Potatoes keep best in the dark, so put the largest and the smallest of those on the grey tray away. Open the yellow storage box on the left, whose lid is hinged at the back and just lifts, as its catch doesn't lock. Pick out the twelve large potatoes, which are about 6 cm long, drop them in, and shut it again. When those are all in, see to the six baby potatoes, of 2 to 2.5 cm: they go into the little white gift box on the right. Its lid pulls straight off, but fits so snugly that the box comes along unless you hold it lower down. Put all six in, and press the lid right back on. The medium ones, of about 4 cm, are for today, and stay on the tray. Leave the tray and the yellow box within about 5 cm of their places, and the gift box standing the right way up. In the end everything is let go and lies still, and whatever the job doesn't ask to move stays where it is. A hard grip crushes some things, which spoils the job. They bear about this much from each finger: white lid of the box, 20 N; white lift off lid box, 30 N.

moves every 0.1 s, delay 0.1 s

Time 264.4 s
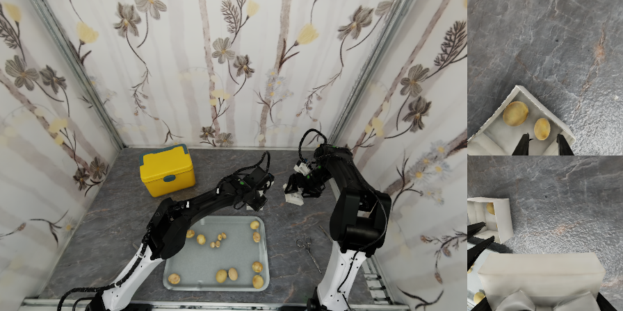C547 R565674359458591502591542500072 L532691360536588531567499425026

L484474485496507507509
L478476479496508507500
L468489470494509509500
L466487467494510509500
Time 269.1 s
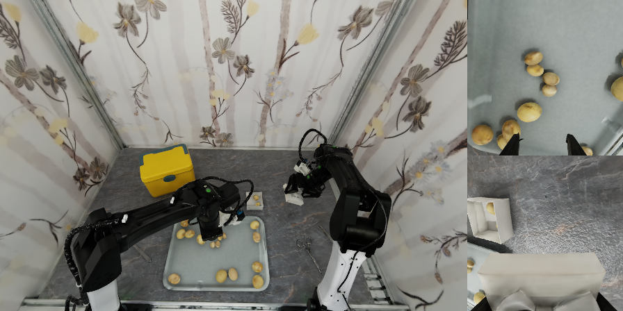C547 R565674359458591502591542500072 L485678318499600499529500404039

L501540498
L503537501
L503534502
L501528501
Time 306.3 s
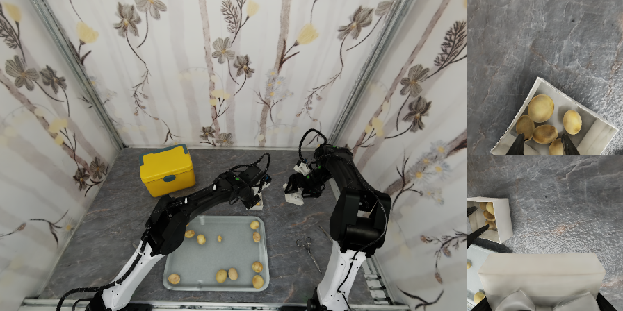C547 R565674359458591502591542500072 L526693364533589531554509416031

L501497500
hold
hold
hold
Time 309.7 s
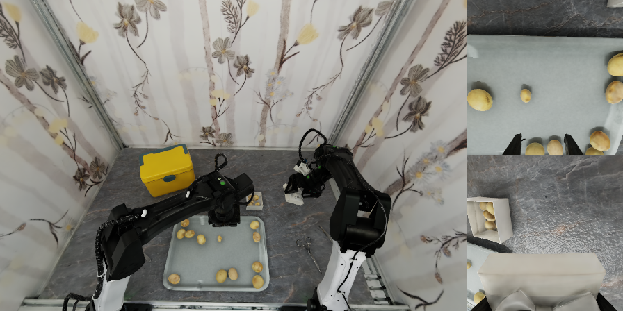C547 R565674359458591502591542500072 L498674326503600504600497503035

L489508488495497506500
L490508489495498506500
L490508490496499505500
L490508490496500505500
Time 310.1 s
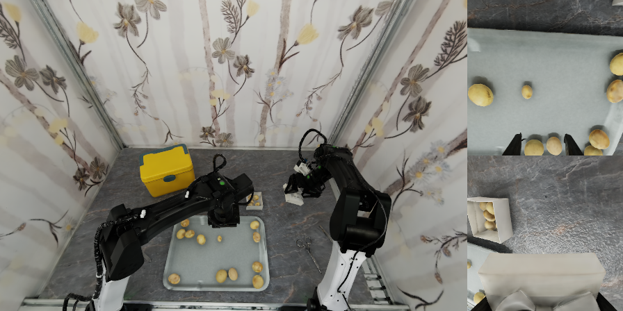C547 R565674359458591502591542500072 L497674325503600503600497505035

L491507491496500505500
L495503495498500503500
L498502498
hold
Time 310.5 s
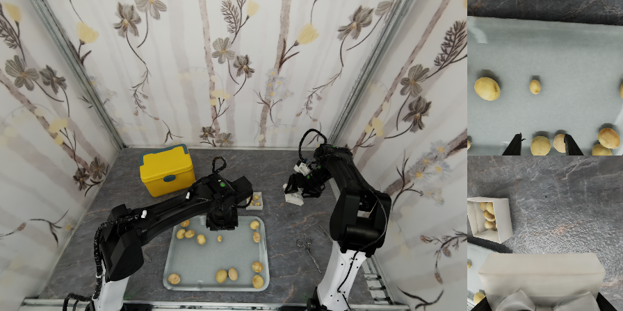C547 R565674359458591502591542500072 L495675323499600500600501505035

hold
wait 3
L496511501
L491521501
L490531501
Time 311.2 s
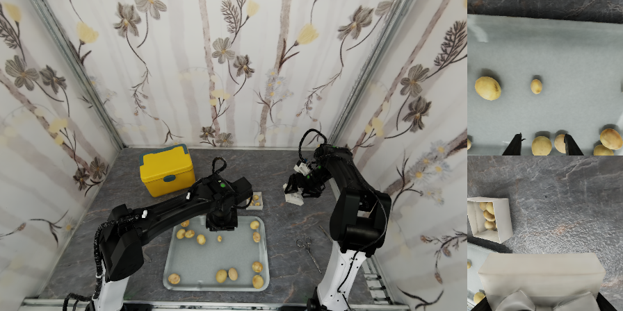C547 R565674359458591502591542500072 L493679322496600498600504505035

L493531505
L500527509504500496500
L504522512504500495500
L507518512505500495500
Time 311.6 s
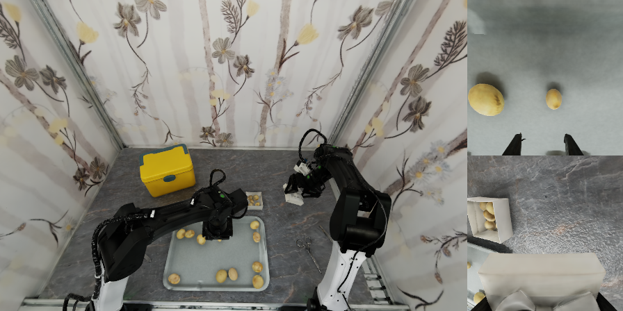C547 R565674359458591502591542500072 L490689320494600496600506505035

L506512511504500496500
L504513509503500497500
L503513508502500498500
L501516507
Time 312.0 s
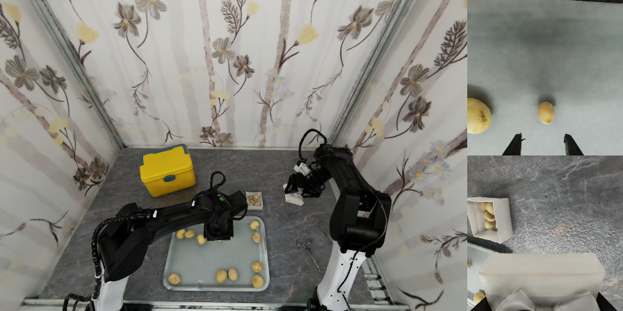C547 R565674359458591502591542500072 L491693321498600498600502505035

L500516507
L500517506
L499518506
L498519505
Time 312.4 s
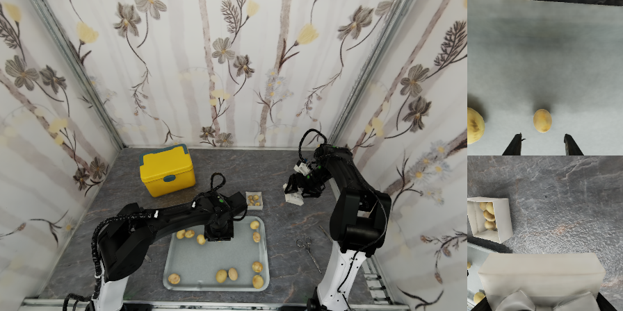C547 R565674359458591502591542500072 L492695321499600499600501505035

L498518505
L498515504
L498512505
L498511504500500501495
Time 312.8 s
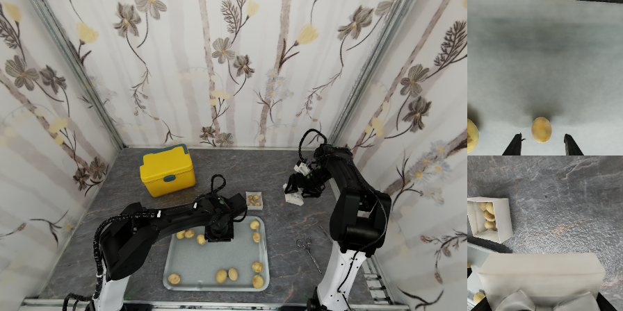C547 R565674359458591502591542500072 L492697321499600499600501505035

L497511504500500501495
L497510504500500501493
L497509503500500501493
L498505503500501501493
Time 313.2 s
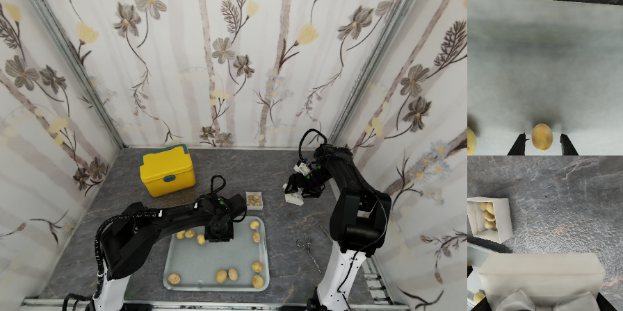C547 R565674359458591502591542500072 L492699322499600499600501506027

L499502502501501500493
L500500501501501500493
L500499501501500500493
L500499501500500500493
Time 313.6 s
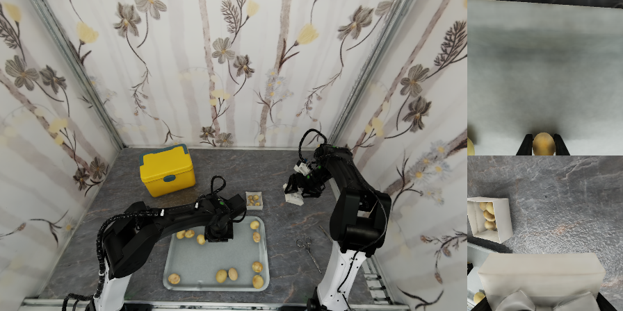C547 R565674359458591502591542500072 L491700322499600499600501505017

L500499500500500500493
L500499500500500500494
L500499500500500500495
L500499500500500500506
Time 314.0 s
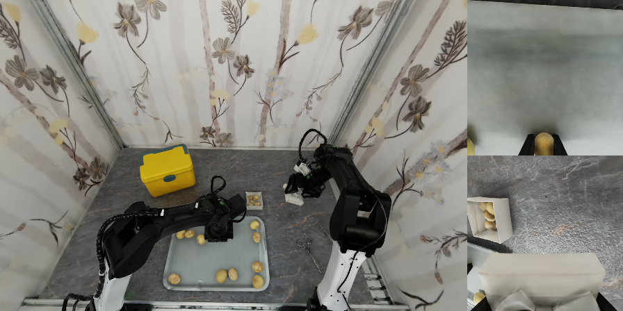C547 R565674359458591502591542500072 L491700322499600499600501505015

hold
hold
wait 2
L500485500501502500500
L500472500502503499500
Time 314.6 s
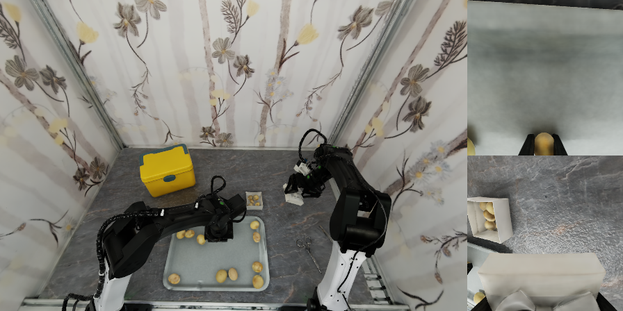C547 R565674359458591502591542500072 L491700322498600499600502505015

L504457505506510497500
L510443511511516494500
L518447522514520493500
L524458530515521493500
